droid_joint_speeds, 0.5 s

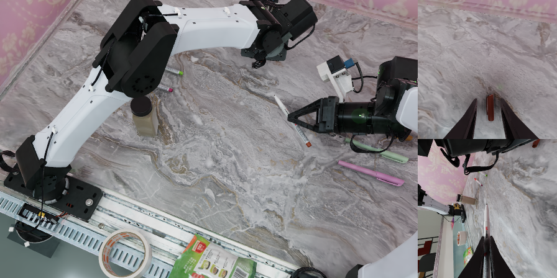R joints 8 101 59 -38 -61 -15, 293 -111 106, -5 87 -49, 47 -41 -78, 9. L joints -38 145 120 -39 -30 -44, 508 19 32, 61 17 -77, 25 -97 -2, 36. Camera -84 -78 703, 40 16 -90, 38 -93 0

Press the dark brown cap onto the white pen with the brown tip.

[0.00, 0.00, 0.00, 0.00, 0.00, 0.00, 1.00, 0.00, -0.01, -0.01, 0.01, 0.00, 0.00, 0.60]
